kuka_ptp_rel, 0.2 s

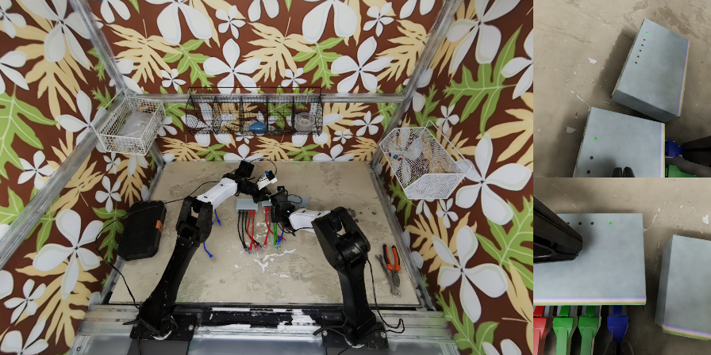R joints 31 120 70 -3 16 19, 447 -77 20, 63 8 -77, 12 -99 -1, 6. L joints -22 154 131 -34 47 30, 509 -36 38, 3 -81 -59, -93 -24 28, 0. Camera -97 -48 886, 65 4 -76, 4 -100 -2

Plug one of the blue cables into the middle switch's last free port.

R: PTP_REL {A1 -0.18, A2 0.02, A3 0.05, A4 -0.29, A5 0.20, A6 -0.30}
R: GRIP(20.6)
L: PTP_REL {A1 0.19, A2 -1.00, A3 -0.77, A4 0.66, A5 0.24, A6 0.11}
